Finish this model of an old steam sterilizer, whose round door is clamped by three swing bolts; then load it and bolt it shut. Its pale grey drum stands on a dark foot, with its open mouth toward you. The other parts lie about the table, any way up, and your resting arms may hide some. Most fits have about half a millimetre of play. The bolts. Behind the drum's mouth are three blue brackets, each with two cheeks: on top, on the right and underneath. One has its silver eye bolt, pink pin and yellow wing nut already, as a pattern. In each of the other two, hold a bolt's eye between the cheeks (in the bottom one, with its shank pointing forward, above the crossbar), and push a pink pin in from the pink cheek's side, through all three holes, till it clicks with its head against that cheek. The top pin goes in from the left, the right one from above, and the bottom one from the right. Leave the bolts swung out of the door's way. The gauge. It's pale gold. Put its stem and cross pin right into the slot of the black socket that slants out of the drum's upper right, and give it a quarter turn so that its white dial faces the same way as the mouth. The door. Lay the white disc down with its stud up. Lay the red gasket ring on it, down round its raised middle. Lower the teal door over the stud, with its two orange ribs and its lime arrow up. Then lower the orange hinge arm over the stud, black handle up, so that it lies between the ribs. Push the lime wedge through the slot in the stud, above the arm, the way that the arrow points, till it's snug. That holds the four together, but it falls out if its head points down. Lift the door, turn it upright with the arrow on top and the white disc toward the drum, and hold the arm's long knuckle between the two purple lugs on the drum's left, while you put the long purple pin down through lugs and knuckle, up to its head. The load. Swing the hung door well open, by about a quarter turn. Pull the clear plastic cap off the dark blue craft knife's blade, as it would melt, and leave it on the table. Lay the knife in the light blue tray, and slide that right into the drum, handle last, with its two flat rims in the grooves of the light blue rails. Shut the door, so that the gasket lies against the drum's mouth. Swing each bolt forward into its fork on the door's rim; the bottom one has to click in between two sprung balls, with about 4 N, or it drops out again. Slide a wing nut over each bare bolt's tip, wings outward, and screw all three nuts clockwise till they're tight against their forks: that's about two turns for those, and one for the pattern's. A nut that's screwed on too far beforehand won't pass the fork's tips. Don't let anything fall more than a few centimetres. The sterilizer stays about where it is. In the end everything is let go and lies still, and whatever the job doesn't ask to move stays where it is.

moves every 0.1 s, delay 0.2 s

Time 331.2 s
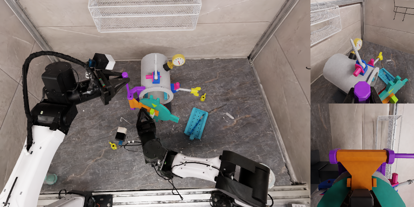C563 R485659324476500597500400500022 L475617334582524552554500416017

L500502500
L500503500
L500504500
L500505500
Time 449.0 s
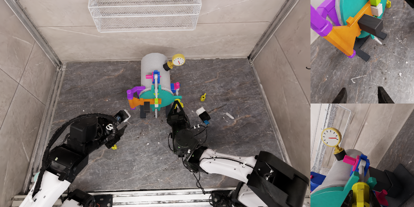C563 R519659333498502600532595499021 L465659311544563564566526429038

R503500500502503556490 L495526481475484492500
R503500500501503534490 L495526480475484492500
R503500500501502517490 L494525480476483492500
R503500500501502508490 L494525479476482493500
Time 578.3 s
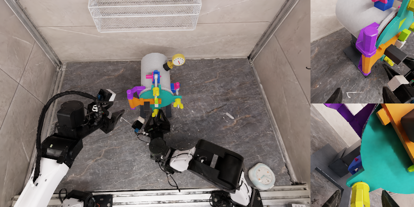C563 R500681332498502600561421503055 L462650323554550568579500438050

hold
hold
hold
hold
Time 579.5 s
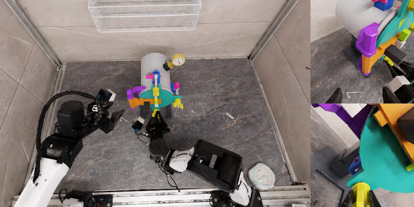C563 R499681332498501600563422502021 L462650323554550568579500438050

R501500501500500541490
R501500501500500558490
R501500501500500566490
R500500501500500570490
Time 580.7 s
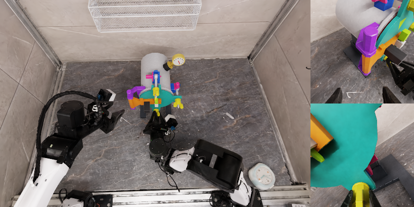C563 R499680332499501600574567500021 L462650323554550568579500438050

R500500501500499572490
R499500501500499572490
R499500501500499572490
R499500501500499552490
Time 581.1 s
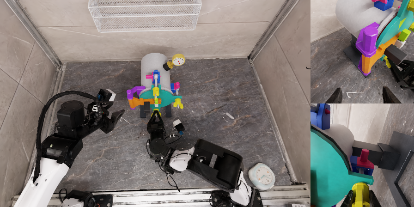C563 R499680332498501600511599499021 L462650323554550568579500438050

R499500501499499531490
R499500501499499514490
R499500501499498505490
hold
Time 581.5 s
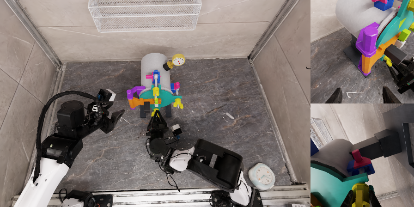C563 R499680332499501600461592499021 L462650323554550568579500438050

hold
hold
hold
hold
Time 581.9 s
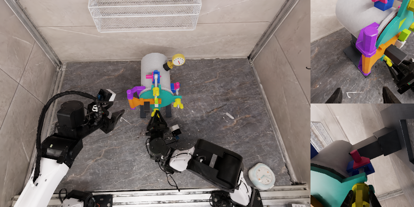C563 R499680332498501600457590498021 L462650323554550568579500438050

hold
hold
hold
hold
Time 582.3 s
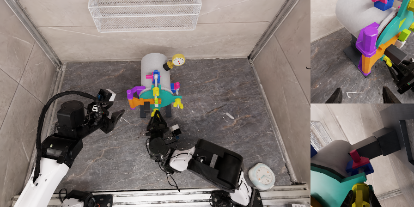C563 R499680332498502600458591497021 L462650323554550568579500438050

hold
hold
hold
hold
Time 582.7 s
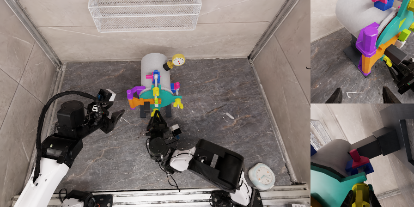C563 R498680332497502600459591497021 L462650323554550568579500438050

hold
R501499500501501501535
R501499500500501501535
R501499500500501501522
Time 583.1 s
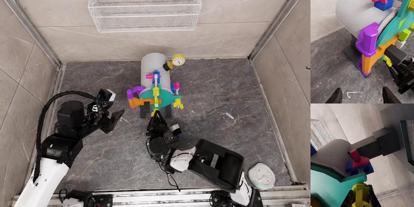C563 R499680332497502600459591497027 L462650323554550568579500438050

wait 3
R501500499
R500500499500500500500
R500500499500500478500
R500500499500500455500
R500500499500500436500
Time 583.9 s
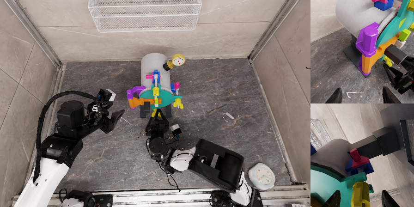C563 R498680332497502600461592497055 L462650323554550568579500438050

R500500499500500426500
R500500499500500421500
R500500499500500419500
R500500499500500417500
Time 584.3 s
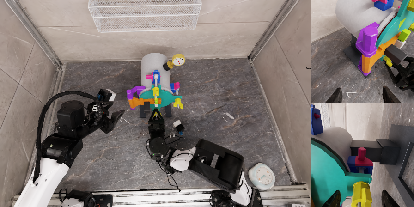C563 R498680332497502600514599498055 L462650323554550568579500438050

R500500499500500417500
R500500499500500417500
R500500499500500417500
R500500499500500417500
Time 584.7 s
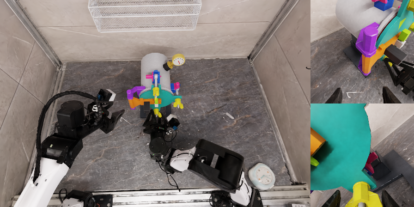C563 R499681332497502600579561501055 L462650323554550568579500438050

R500500499500500417500
R500500499500500417500
R500500499500500417500
R500500499500500418500
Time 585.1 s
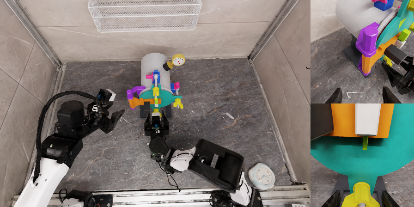C563 R499681332497502600599486504055 L462650323554550568579500438050

R500500499501500418500
R500500499501501440500
R500500499501501463500
R500500499501501482500
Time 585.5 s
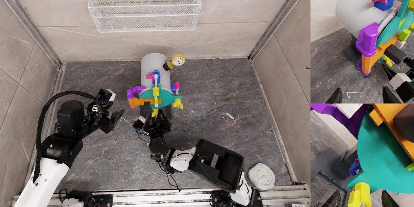C563 R499681332497503600561421504055 L462650323554550568579500438050

R500500499501501492500
R500500499501501497500
hold
hold
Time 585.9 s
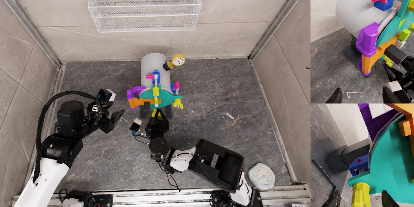C563 R499681332497502600540409503055 L462650323554550568579500438050

hold
R499502500
R499503500
R499503500
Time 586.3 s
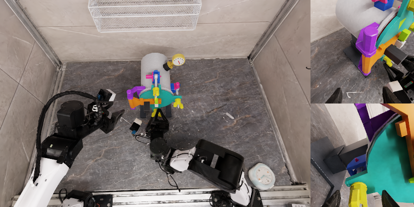C563 R500680332498501600540408502055 L462650323554550568579500438050

R499504500
R499503500499500500460
R499502501500500500460
R499500501500500501474
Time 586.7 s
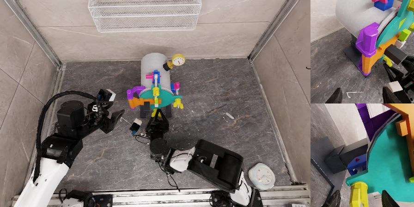C563 R499680332498501600540408502046 L462650323554550568579500438050

R499500501500500501489
R499499501500500501489
R499499500500500501489
R499499500500500522490
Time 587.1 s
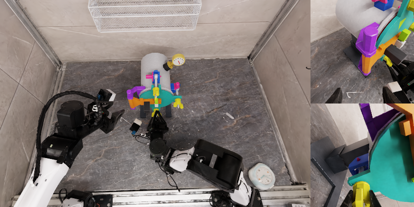C563 R499681332498502600540408502022 L462650323554550568579500438050

R500499501500500544490
R500500501500500562490
R500500500500500571490
R500500501500500575490
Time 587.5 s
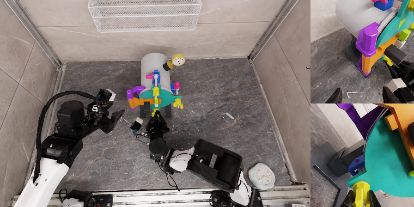C563 R499681332498501600560420502022 L462650323554550568579500438050

R500500501500500577490
R500500500500500556490
R499500500500499534490
R499500500499499517490
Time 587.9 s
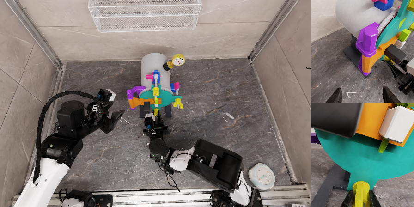C563 R499681332499501600597478501022 L462650323554550568579500438050

R499500500500499510490
R499499500500499506490
R498499500500498504490
R498499500500498503490
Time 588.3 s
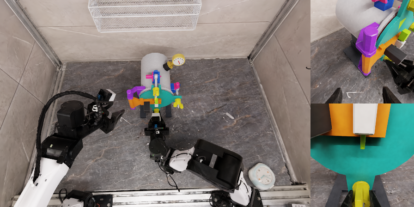C563 R499681332499502600600496501022 L462650323554550568579500438050

R499499500500499517490
R499499500500499532490
R499499500500499529490
R499499500500499521490
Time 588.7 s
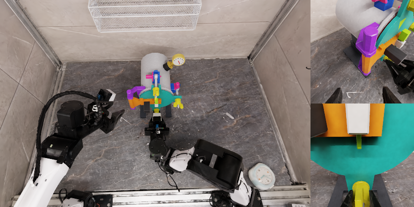C563 R499681332499502600600504501022 L462650323554550568579500438050

R499499500500499514490
R499499500500499510490
R499499500500499507490
R499499500500499506490
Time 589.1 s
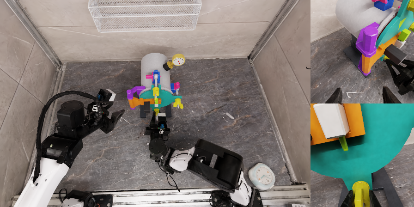C563 R499681332499502600598520500022 L462650323554550568579500438050

R499499500500499505490
R499500500500499504490
R499499500500499503490
hold
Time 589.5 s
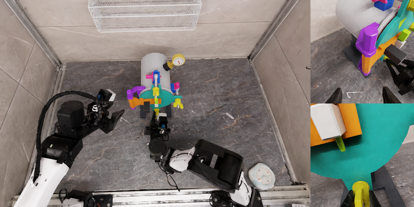C563 R499681332499502600597523500022 L462650323554550568579500438050

hold
hold
R499499500500499515490
R499499500500499528490
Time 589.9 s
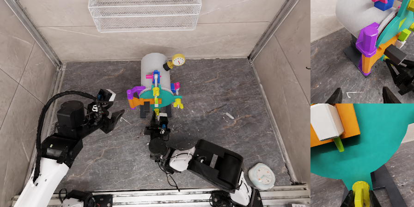C563 R499681332499502600597525500022 L462650323554550568579500438050

R499499500500499526490
R499499500501499520490
R499499500501499514490
R499499500501499510490
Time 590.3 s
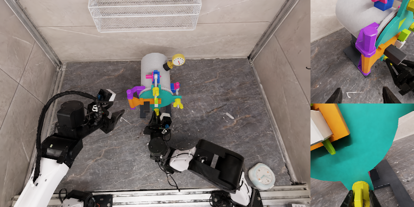C563 R499681332499503600592538500022 L462650323554550568579500438050

R499499500501499509490
R499499500501499508490
R499499500501499507490
R499499500501499507530
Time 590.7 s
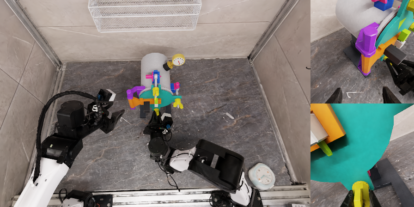C563 R499681332499503600591542500022 L462650323554550568579500438050

R499499500501499507530
R500499500501500502520
R502500500500501495500
R503502500500501492500
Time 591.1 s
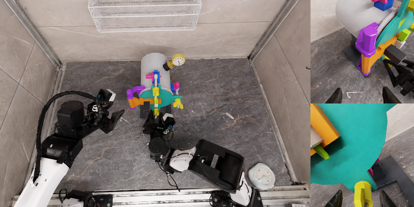C563 R498680332497502600585553501050 L462650323554550568579500438050

R503502500500501491500
R504503498499502488500
R505504496498503485500
R505504491498503487500
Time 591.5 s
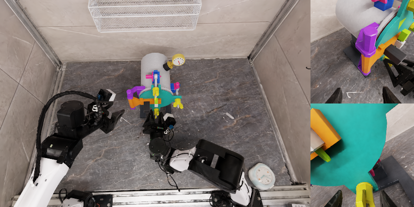C563 R498680332497502600584554502050 L462650323554550568579500438050

R505505486498503489500
R505504482498503492500
R506502480498503493500
R507499486499503495500
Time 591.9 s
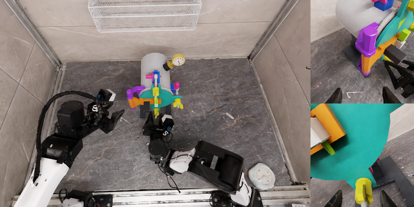C563 R498681330497502600588548501050 L462650323554550568579500438050

R507496487499503496500
R507494489500503497500
R505493488500502497500
R505494488500502497500
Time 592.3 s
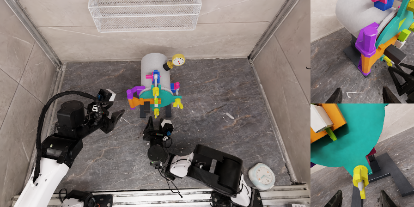C563 R498683326498504600589545501050 L462650323554550568579500438050

R505493490500502498500
R505492491
R504492490500501498500
R504493491
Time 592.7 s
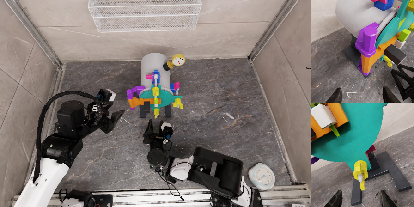C563 R498683323497504600590544501050 L462650323554550568579500438050

R505494494
R505494497
R506494498
R506494498
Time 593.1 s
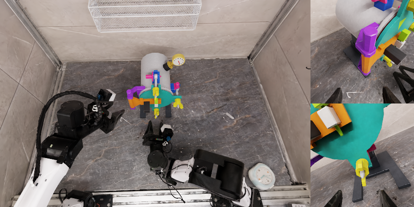C563 R498683321496504600590544502050 L462650323554550568579500438050

R506494498
R504495498
R502497499
hold
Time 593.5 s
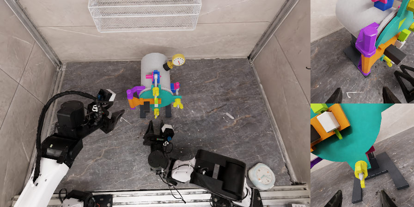C563 R499681321497503600590544501050 L462650323554550568579500438050

hold
hold
hold
hold
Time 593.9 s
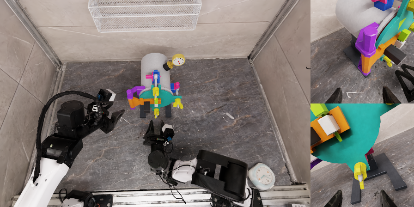C563 R499681321498504600590543500050 L462650323554550568579500438050

hold
hold
hold
hold
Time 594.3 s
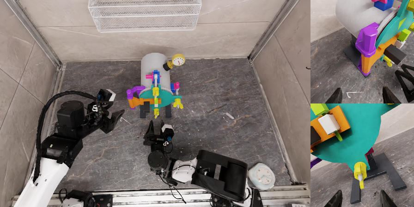C563 R499681320498504600591542500050 L462650323554550568579500438050

hold
hold
hold
hold
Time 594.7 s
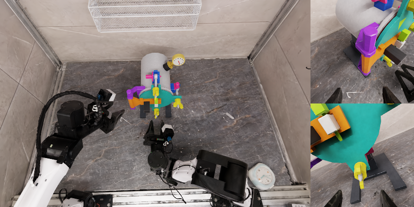C563 R499681320498504600591542500050 L462650323554550568579500438050

hold
hold
hold
hold
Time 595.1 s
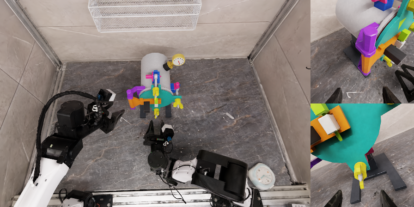C563 R499681320498504600591542500050 L462650323554550568579500438050

done
